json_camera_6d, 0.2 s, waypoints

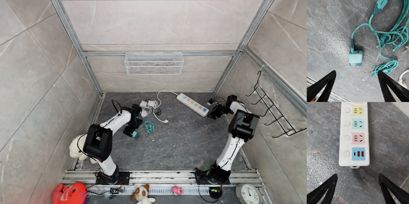R 491 89 1021, -35 23 91, 70 -57 42, 92. L -139 211 886, 1 62 79, 50 -68 53, 92. Camera 897, 0 -64 -77
{"right": {"position": [0.491, 0.089, 1.021], "rotation": [-0.616, -0.787, -0.038, 0.704, -0.572, 0.422], "gripper": 0.092}, "left": {"position": [-0.139, 0.211, 0.886], "rotation": [-0.866, -0.390, 0.314, 0.500, -0.682, 0.534], "gripper": 0.092}}

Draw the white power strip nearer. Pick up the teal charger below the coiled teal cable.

{"right": {"position": [0.489, 0.098, 1.021], "rotation": [-0.605, -0.796, -0.023, 0.702, -0.547, 0.457], "gripper": 0.092}, "left": {"position": [-0.140, 0.216, 0.881], "rotation": [-0.867, -0.380, 0.323, 0.499, -0.656, 0.566], "gripper": 0.092}}
